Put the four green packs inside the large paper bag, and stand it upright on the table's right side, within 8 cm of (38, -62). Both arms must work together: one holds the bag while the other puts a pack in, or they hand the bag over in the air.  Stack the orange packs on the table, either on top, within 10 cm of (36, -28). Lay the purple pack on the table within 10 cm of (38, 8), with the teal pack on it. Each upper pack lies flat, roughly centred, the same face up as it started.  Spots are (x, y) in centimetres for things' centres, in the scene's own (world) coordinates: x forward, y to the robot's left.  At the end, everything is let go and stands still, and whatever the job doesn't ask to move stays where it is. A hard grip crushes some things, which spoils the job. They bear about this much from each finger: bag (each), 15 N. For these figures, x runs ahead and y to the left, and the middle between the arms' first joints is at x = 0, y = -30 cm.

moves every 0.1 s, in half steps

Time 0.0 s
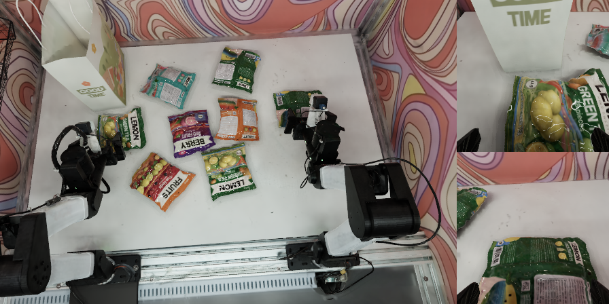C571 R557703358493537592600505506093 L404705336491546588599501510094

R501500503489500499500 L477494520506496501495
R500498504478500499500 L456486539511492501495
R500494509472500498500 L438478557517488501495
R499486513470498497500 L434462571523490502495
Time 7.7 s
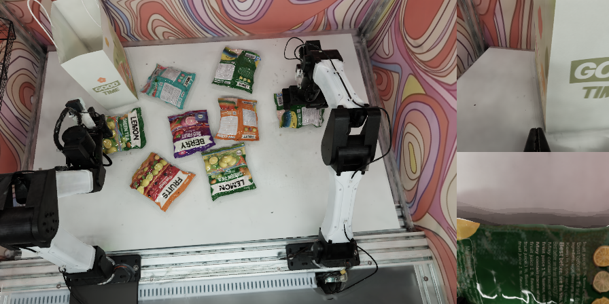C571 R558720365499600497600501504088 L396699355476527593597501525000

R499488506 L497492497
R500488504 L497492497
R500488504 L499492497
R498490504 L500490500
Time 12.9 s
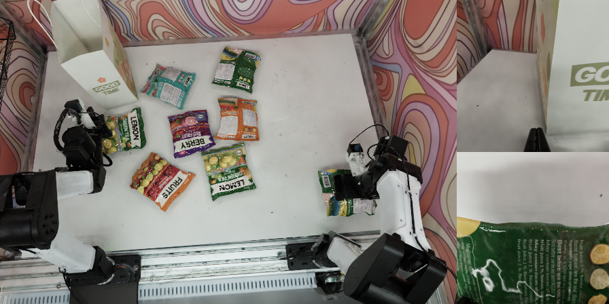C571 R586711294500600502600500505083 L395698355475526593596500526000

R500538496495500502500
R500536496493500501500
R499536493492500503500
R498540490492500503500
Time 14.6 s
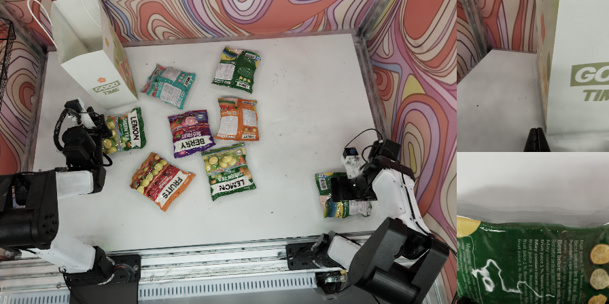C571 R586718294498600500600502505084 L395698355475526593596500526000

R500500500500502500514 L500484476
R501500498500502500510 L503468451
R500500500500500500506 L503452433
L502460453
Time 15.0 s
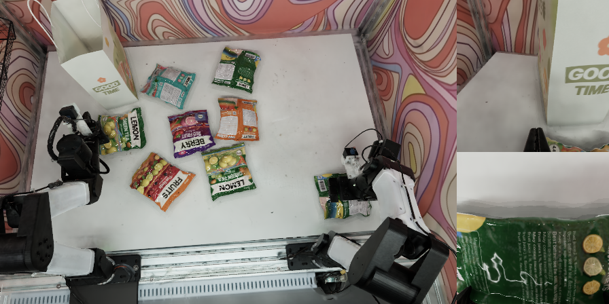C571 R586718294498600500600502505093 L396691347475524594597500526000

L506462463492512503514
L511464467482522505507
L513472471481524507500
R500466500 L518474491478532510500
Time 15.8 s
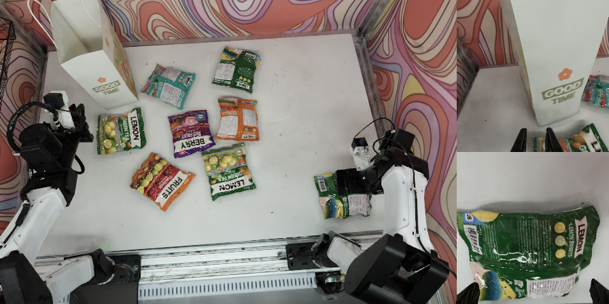C571 R587704297500600504600499505093 L399674346498532595600509499017

R452436526503486508500 L536470517477550511506
R441460537505482509500 L533482511478544510500
R438474553510482511500 L528486511478542510507
R441484565515482511500 L524492511481538509507
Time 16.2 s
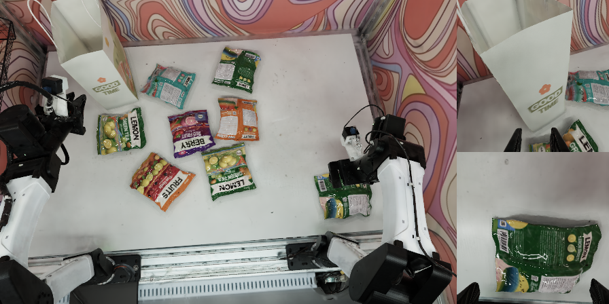C571 R579698303498600506599501516093 L403666349515539591597514479026

R440492576517482510500 L521494512481538509500
R455492568518486508500 L518500508484530506500
R457490575520486509500 L517494510486530507506
R453488582524484509500 L516492512486532507506
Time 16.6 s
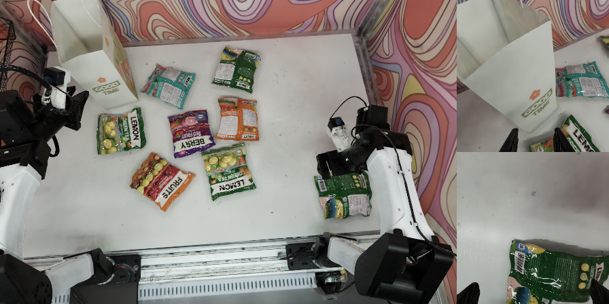C571 R573699310494599510597503524093 L405663351524544587593516466030

R444488593526480510500 L515482516487534509500
R452488579523484508500 L512488512490528507500
R453486582524486509500 L514490509490530508507
R450486585524484509500 L516492508488530508507
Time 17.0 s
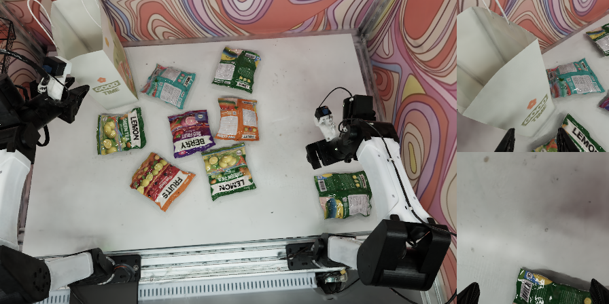C571 R565700321490598517594504535093 L407658353533549581586520452037

R440486596526480510500 L514484513490534508500
R450486580524484511500 L511490510490528507500
R450484580524482511500 L513492506489528506506
R447482586525480512500 L515494507488530508506
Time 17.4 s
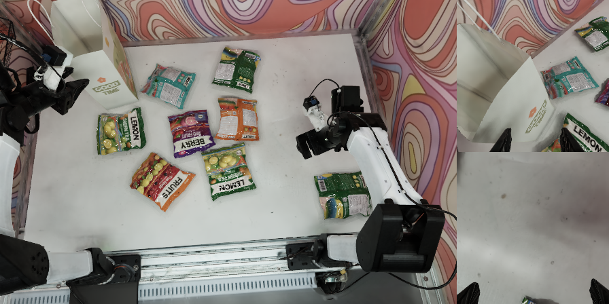C571 R559700330485596522590504543093 L409653356540552575578524442042

R438484595525476512500 L515486511488534508500
R447484581524480511500 L515494507489528504500
R445484580524478511500 L516496503489530506507
R442482583525476514500 L520498500487532505507
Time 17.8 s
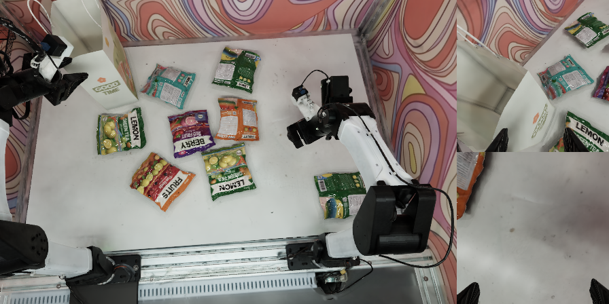C571 R552701341479594527586504551093 L410648358546556569568528432048

R432482594526474514500 L520488509488534508500
R444482578523478513500 L518496504488528503500
R442482577522476515500 L517510510486526502505
R438480581523474517500 L520518523484528501505
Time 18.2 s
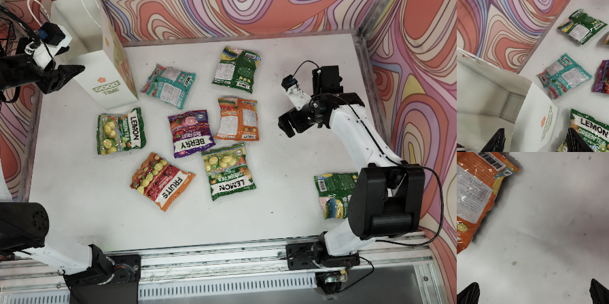C571 R545701351472591531581505559093 L410643362549560563559531425053

R430482593525472518500 L521520541486528502500
R440482573521476516500 L520524529486524498500
R438482573521476516500 L519538522485516495500
R436478576520474518500 L517540521485512493500
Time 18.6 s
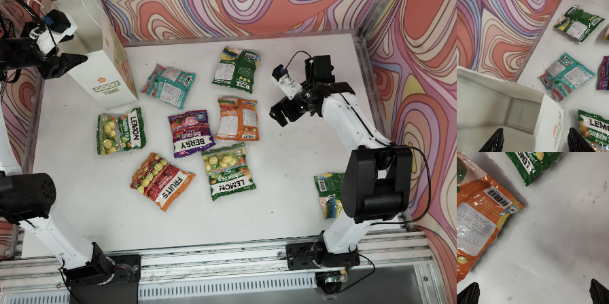C571 R538702361464587534575505566093 L411644369552563558551531420054

R427480590522472519500 L514538535490510493500
R437484570518476517500 L512536532490508493500
R437484565518474517500 L509536518488506492500
R433482568518472519500 L508530502488504492500
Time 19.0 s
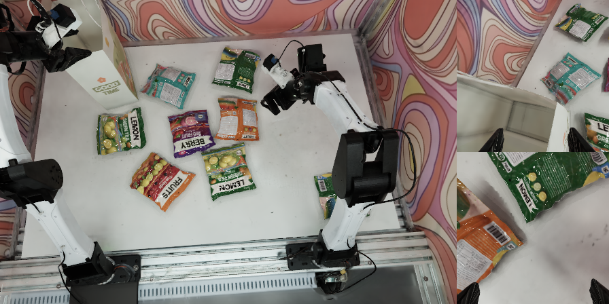C571 R531702371455582535568506574093 L412646374553563556549531419054

R426480584521470521500 L509522495491504491500
R437486564516474518500 L510520498493504492500
R436488556516474518500 L510514498494504493500
R433486559516472518500 L509502500498504495500
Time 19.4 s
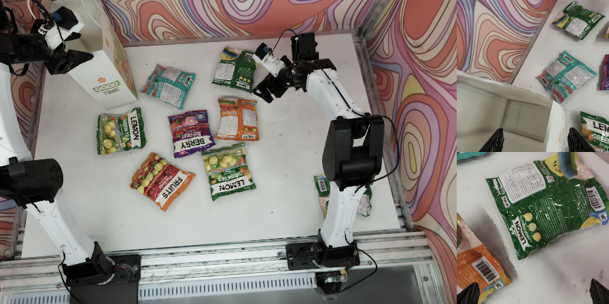C571 R524702382446576535560505580093 L412649373554565554550528418054

R428484570518472519500 L507500499500504496500
R435488554514474517500 L506502501498504495500
R442494539510476516500 L504514502495504496500
R448492531507478514500 L502514501
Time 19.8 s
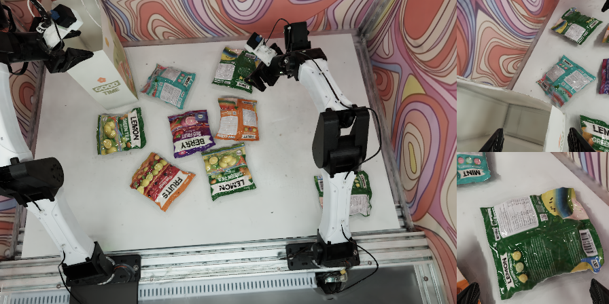C571 R517702392438570535552503586093 L413647373556563554549528417054

R451490530507480514500 L500516500
R454494523505482513500 L498510499
R458496514504482511500 L497508501
R463498509504484511500 L497504501
